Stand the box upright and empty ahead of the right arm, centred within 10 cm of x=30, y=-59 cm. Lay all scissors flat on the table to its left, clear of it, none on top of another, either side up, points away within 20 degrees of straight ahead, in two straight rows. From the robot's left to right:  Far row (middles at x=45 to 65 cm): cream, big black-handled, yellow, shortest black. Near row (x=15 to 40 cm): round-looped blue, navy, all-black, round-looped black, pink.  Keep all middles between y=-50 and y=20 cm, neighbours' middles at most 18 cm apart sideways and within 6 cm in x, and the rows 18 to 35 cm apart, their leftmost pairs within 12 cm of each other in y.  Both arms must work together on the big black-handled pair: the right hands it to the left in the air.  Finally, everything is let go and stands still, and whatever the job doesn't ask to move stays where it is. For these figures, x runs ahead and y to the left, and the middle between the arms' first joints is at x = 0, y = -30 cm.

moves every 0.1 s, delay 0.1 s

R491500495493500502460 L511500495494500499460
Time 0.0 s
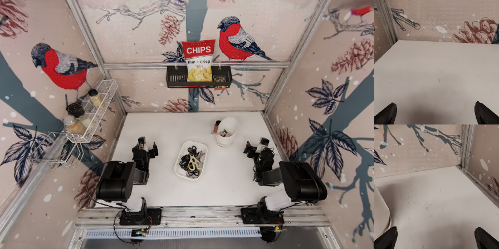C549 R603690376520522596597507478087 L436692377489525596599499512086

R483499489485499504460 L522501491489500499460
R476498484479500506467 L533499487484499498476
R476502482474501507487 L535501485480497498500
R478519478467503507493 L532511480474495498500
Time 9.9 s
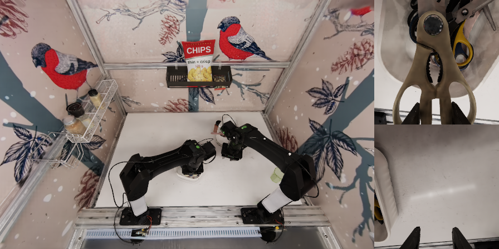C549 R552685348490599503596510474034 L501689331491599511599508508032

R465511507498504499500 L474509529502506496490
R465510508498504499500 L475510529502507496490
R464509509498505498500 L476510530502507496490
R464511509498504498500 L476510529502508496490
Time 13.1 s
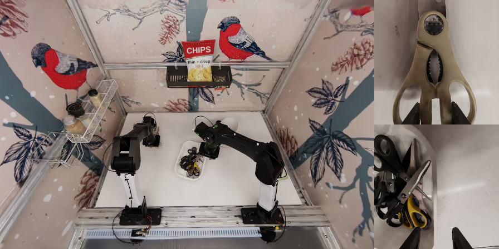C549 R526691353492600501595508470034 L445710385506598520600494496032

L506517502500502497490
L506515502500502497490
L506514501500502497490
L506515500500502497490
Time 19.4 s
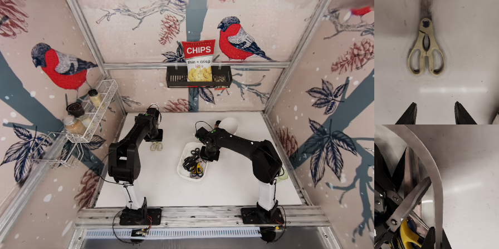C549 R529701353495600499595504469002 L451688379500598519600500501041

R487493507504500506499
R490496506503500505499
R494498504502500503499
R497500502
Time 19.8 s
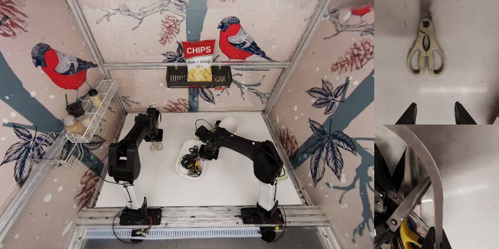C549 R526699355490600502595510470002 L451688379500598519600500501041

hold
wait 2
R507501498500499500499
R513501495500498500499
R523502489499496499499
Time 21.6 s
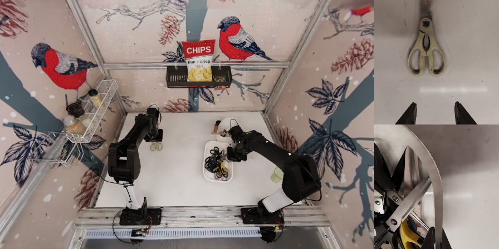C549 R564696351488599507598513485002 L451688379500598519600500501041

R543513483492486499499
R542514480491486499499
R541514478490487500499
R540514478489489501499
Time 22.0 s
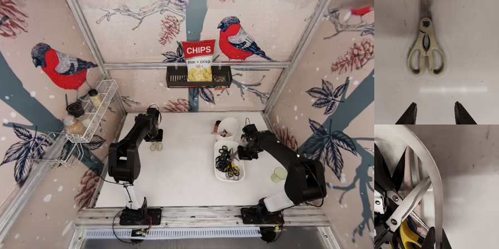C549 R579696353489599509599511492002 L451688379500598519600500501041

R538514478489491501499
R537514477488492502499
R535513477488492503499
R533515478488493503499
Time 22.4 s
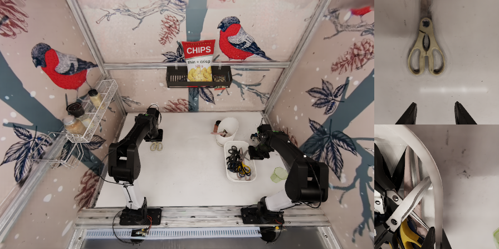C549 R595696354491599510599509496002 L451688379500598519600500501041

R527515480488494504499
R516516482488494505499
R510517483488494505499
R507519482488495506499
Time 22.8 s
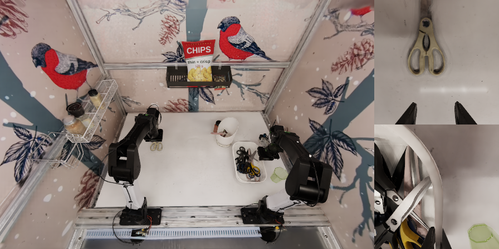C549 R606696353493599509600507497002 L451688379500598519600500501041

R505519483488496506499
R503520484488497506499
R500520485489498506499
R498520485489498506499
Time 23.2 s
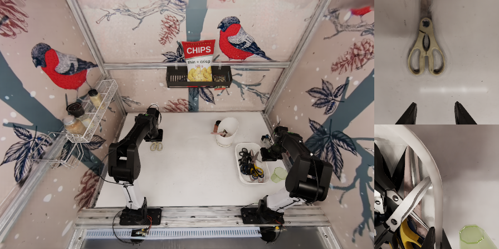C549 R610698352493599508600507500002 L451688379500598519600500501041

R496522484489498506499
R493524483488498506499
R491523482488499506499
R490524480487499507499
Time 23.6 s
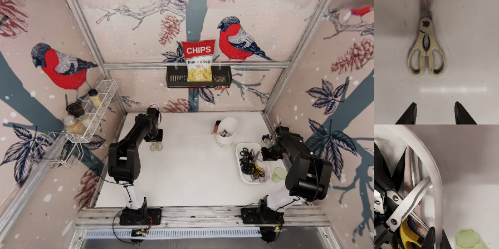C549 R612699354493599510600507501002 L451688379500598519600500501041

R490525478487499507499
R489525477486499507499
R489524476486500507499
R488523475486500507499
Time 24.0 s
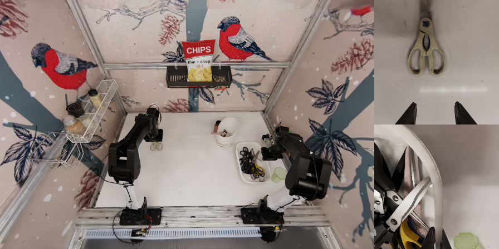C549 R613699355494599511600506501002 L451688379500598519600500501041

R488523475486500507499
R489523475486500507499
R489523475486500507499
R490521477487500506499
R493514481490499504499
R497507488494499501499
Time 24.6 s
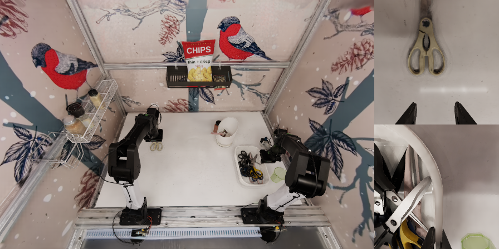C549 R610704351488599503599512500002 L451688379500598519600500501041

R499503493496499500499
R499503493496499500499
R499503493496499500499
R499503493496499500499
R499503493497499500499
R499503493497500500499
R500503494497500500499
R499503494497500500499
R499503494497500500499
R499503494497500500499
R500503494497500500539
R500503494497500500539
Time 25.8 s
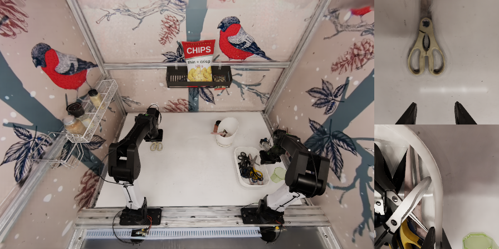C549 R610705350487599501599513500009 L451688379500598519600500501041

R502500500499500499524
R507492516507500497500
R508491521510500496500
R508491520510501496500
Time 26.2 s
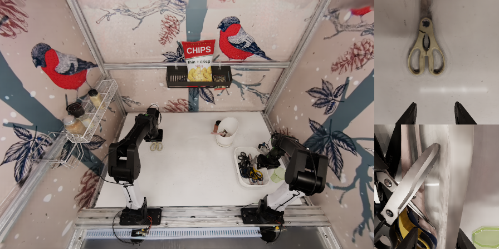C549 R608707344484598491599516499039 L451688379500598519600500501041

R507492518509500497500
R505493513507501498500
R504485508504501498500
R503477504
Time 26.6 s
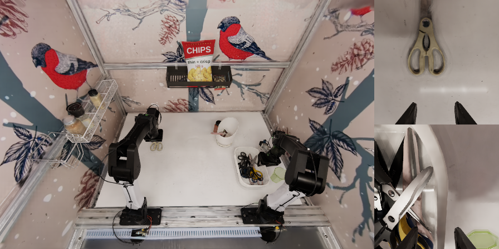C549 R610705348487599497599513500039 L451688379500598519600500501041

R502469500499506498500
R500465494495512496500
R491472485492516496500
R484479480490519495500
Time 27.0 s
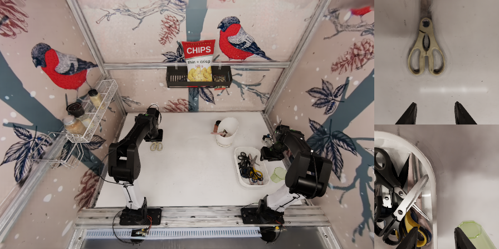C549 R612695352491600503600509496039 L451688379500598519600500501041

R473491476489521494489
R468497475490524493489
R467502476491527492494
R468506473491529491500
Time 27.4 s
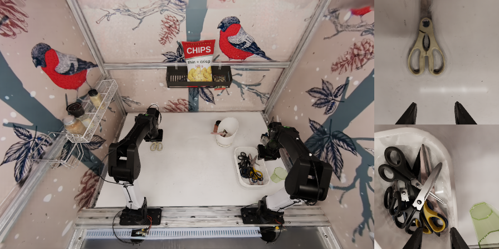C549 R603690349497600500598503481029 L451688379500598519600500501041

R470508473491530490500
R474508475492529489500
R483507478493525491500
R489507480494522491500
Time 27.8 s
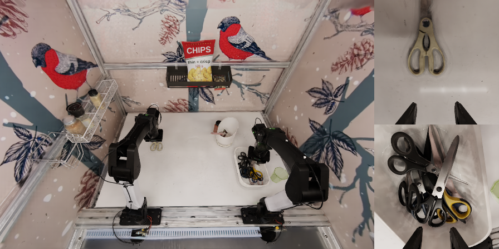C549 R591691345504600495592494462029 L451688379500598519600500501041

R491508481495520492500
R491509481495517492500
R493509482494515493500
R497507484495512493500
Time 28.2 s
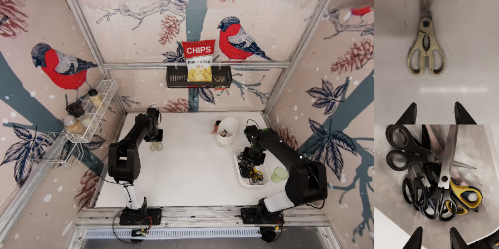C549 R586692343508599494585490448029 L451688379500598519600500501041

R501510485494510494500
R502512485494508494500
R503515486494507495500
R503516487494505495500
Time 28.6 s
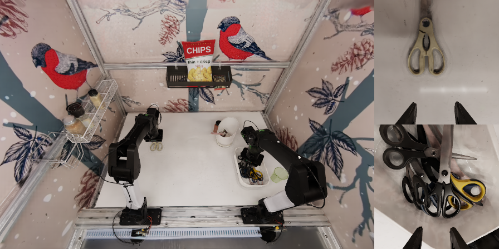C549 R584693341510599493580488442029 L451688379500598519600500501041

R503514490495504495500
R503512492496503496500
R504511493496503496500
R505510492495502496500
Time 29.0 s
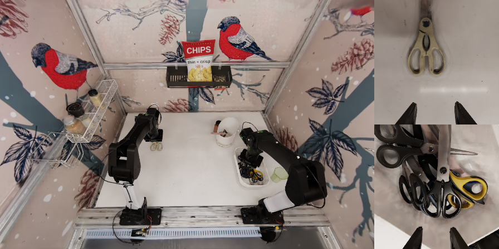C549 R584694341510599492579487440029 L451688379500598519600500501041

R505509492495502496500
R505509492495502496500
R504508493495501497500
R502505495497501498500
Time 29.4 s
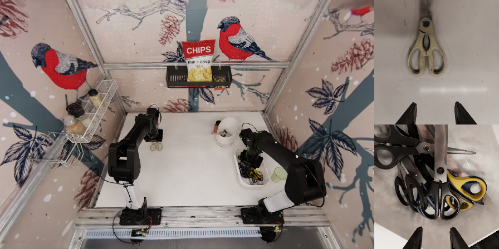C549 R585696340512599490578484439029 L451688379500598519600500501041

R501502497
R500500498
hold
hold
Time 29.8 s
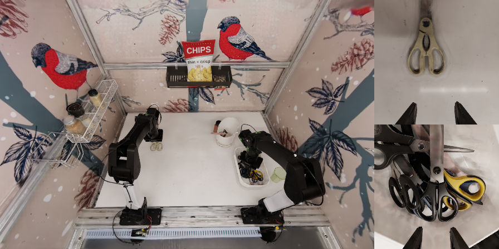C549 R585697339514598488577482439029 L451688379500598519600500501041

R501510500502499501500
R502520502504499502500
R503526501504499503500
R502524504505498504500
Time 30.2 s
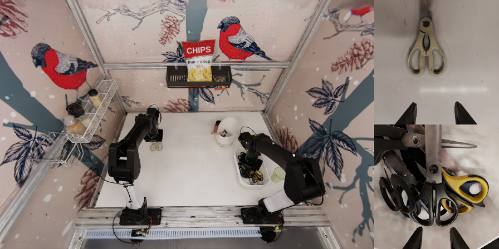C549 R585701337514598486577480439029 L451688379500598519600500501041

R501518507506498504500
R500514507505498503500
R498510507504498503500
R499508506503498503500
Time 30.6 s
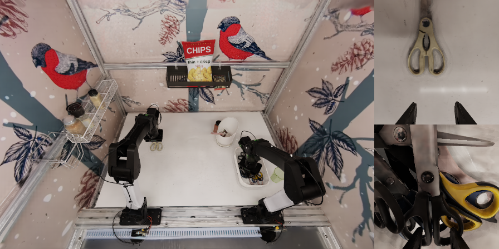C549 R587707335514598488577482439029 L451688379500598519600500501041

R499505505502498503500
R499503504502499502500
R499502504502499502500
R499503504502499502500
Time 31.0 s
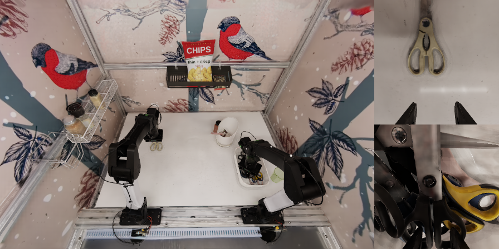C549 R587708336513598488578482440029 L451688379500598519600500501041

R499502504502499502500
R499502504502499502500
R499502504502499502471
R499502504502499502471
R498502504501499502485
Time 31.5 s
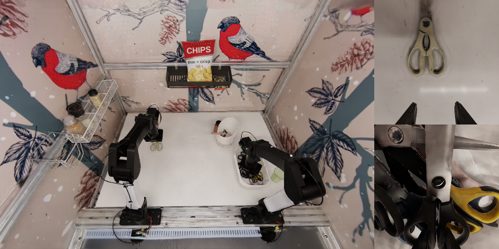C549 R587708335513598488578482440015 L451688379500598519600500501041

R498502503501499502485
R498502503501500502485
R498494501500500501490
R498487499499500501490
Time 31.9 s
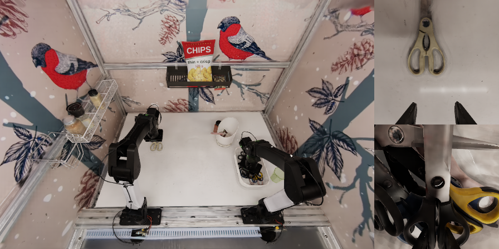C549 R587708335513598488578483440015 L451688379500598519600500501041

R498475499
R497464500499500501490
R496456503500500501490
R495453505502500501490
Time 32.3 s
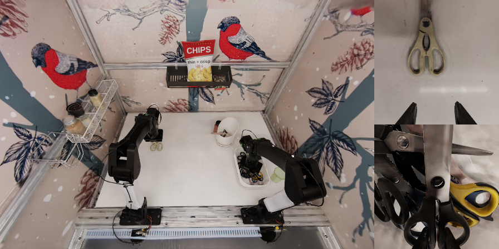C549 R586704337512599489579484440015 L451688379500598519600500501041

R497466499
R499478493
R500486490497500500490
R499488492
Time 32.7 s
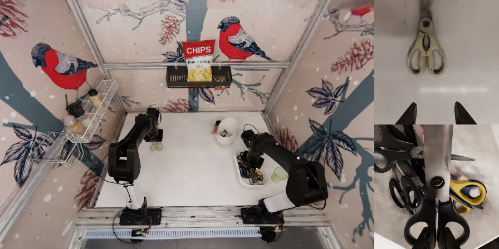C549 R586697339511599492578486440015 L451688379500598519600500501041

R499488494
R499489496
R499490497
R499493498
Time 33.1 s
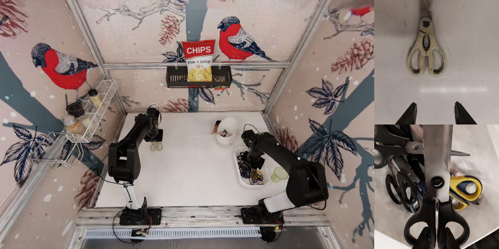C549 R586695338511599490578485440015 L451688379500598519600500501041

R499496498
hold
hold
hold
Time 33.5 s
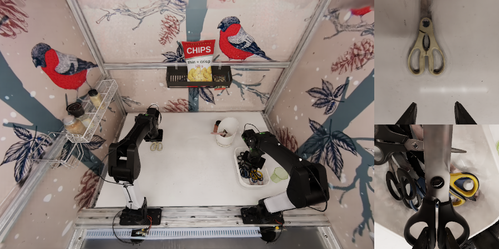C549 R586694337511599490579485440015 L451688379500598519600500501041

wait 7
R496491502500498506490
R493482502500496513490
R484477501499493519490
R477478497498491523490
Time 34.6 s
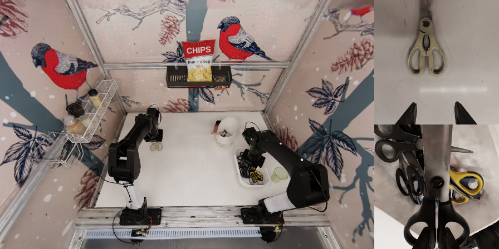C549 R584691339505600492580491441015 L451688379500598519600500501041

R468483494497489525490 L509497497501500493500
R464486494498488526490 L517493494502499486500
R462488495499489526490 L525489491504498479500
R461488497500489527490 L529482492506497474500
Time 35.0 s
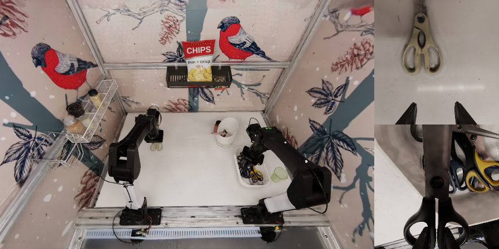C549 R576685339483598491585510449015 L454690378505598517600495501041

R460487499502490527490 L532474494509496472500
R459486501503490528490 L533472497509496471500
R458486502504490529490 L533473496508496470500
R457486504506490529490 L533474497508496470500
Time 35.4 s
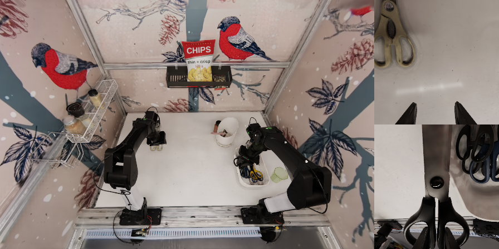C549 R566682339461592489584530455015 L462687373527594520596472503041

R456486504507491529490 L533474496508496469500
R456487504507491530490 L534472497508497469500
R457488502507491530490 L534469498508497469500
R457487503508492530490 L534468499508497469500
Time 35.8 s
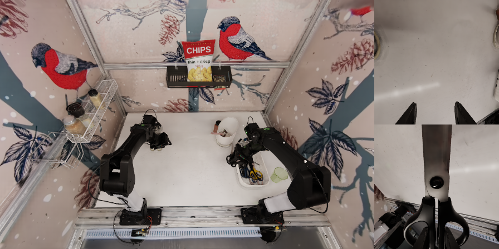C549 R555678340441580490577552464015 L471684369549584523585448506041

R457486503509492530490 L533467498508498469500
R457484504509493531490 L533467498508498468500
R458482505510494531490 L533465498508499468500
R458481505510495532490 L534464498509500468500
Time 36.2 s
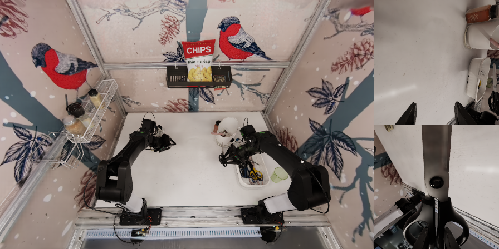C549 R544677340424564489564572473015 L478682367568568527569428510041

R458480506511496532490 L535462497509500468500
R459478507511496532490 L535460497510501468500
R459475508512497532490 L534458497510501468500
R461473509513497532490 L532456498511501469500
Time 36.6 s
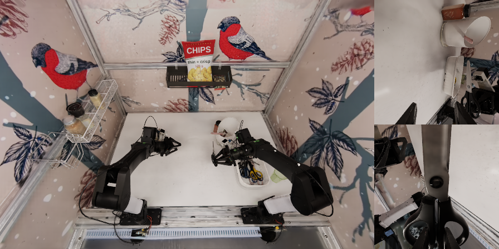C549 R532675340411544490545587479015 L487680363582548529547413512041

R471474508511497525490 L523458501511502475500
R475472509512497523490 L520457501511502478500
R478474508512498522490 L517458501512502480500
R479482504510497520490 L517466497510503481500
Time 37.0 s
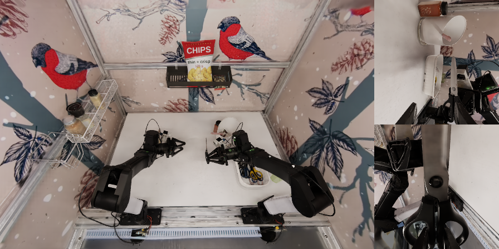C549 R523671342403525493526596486015 L494675363590529532527404510041

R483486502509498517490 L515471496508503483500
R486484502509498515490 L512474497508502485500
R489483501510499513490 L511474497508502487500
R490486501509499512490 L509475497508502488500
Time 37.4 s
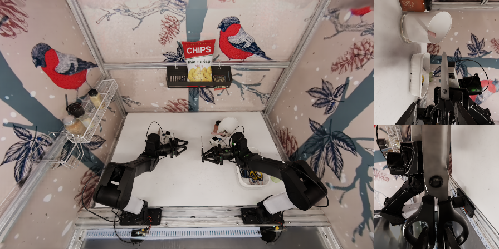C549 R518669342401512493513599489015 L499672361594516532514401509041

R491491500508500511490 L509477497508501489500
R492494501507500510490 L508480497507501489500
R495495500507501508490 L506481497507500491500
R498494501506501506490 L502482500507500494500
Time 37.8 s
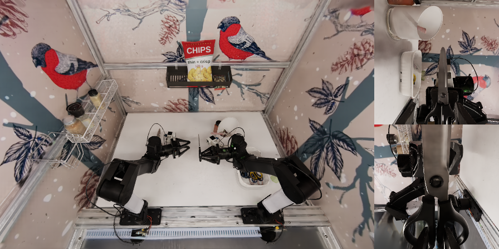C549 R514667342400505491505600493015 L502670360595508530506400508041

R500495500506501505490 L500483500507499496500
R501498500505501503490 L499485500507500497500
R501500500504501503490 L499487500506500497500
R501502500503501502490 L499487500506500497500
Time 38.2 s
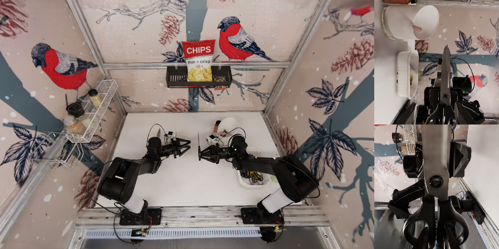C549 R514665343400502492502600495015 L502668360595505530503400507041

R501502500503501502490 L499490500505500498500
L499493500504500499500
L499496500
R500498500 L499498500
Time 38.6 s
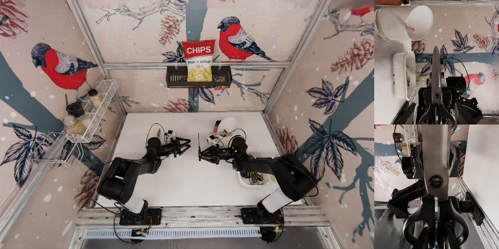C549 R514666342400501492501600497015 L502666360595502531501400503041

hold
hold
hold
hold
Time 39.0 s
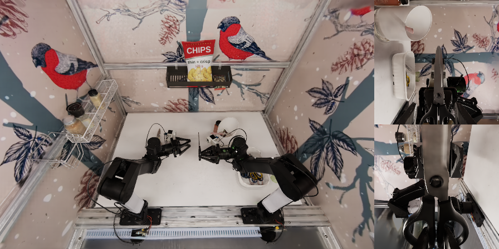C549 R514665342400500493500600499015 L502666360595501531501400502041

L511498499
L520497499
L522497500
L521497503
L516498508500497500500
L515500508499497501500
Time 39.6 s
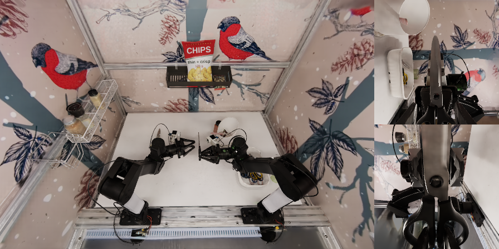C549 R514665342400500493500600499015 L508664358596501528500400501041

L513502508499497501500
L512502508499497501500
L509503508
L510503508
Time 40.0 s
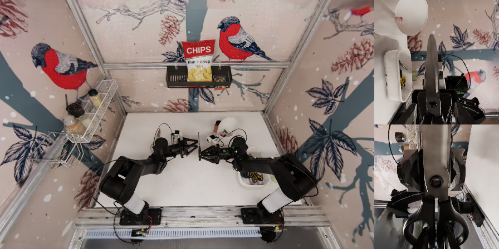C549 R514665342400500493500600499015 L512664358596500529500400501041

L510503507
L511503507
L508503506
L506503507
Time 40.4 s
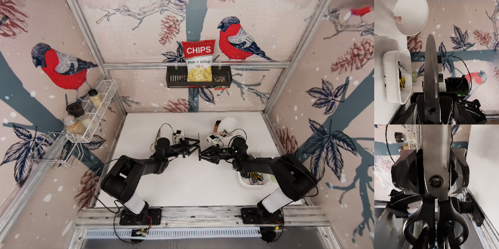C549 R514666342400500493500600498015 L514664358596501529500400501041

L504503506
L504503506
L504503505499499501460
L504503505499500501460
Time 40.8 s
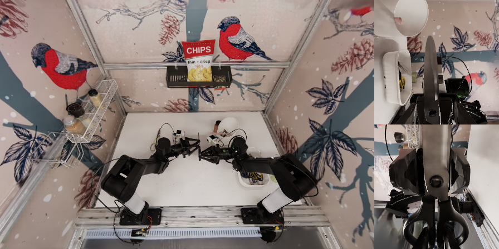C549 R514665342400500493500600499015 L514664359595501530501400502029

L503500504500500501483
L503499503501500500485
L502499502501499500485
R499501498 L501499502501499500485
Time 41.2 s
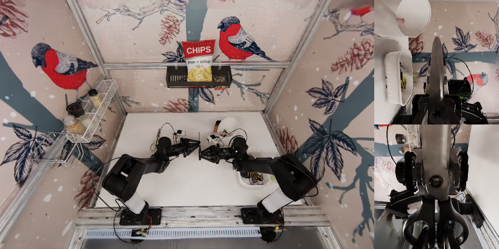C549 R514665343400500494500600499015 L515665360595502530501400502016

R499500498 L501499501
R499500498 L501498501
R499500498 L501498501
R499500498
R499500498
R499500498
R499500498
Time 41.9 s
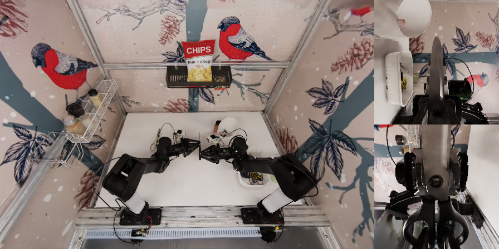C549 R514666343400500495500600498015 L515665360595502530502400502016

R499500498 L501498500
R499500498 L501498500
R499500498 L501498500
R499500497 L500498500
R499500497 L500498500
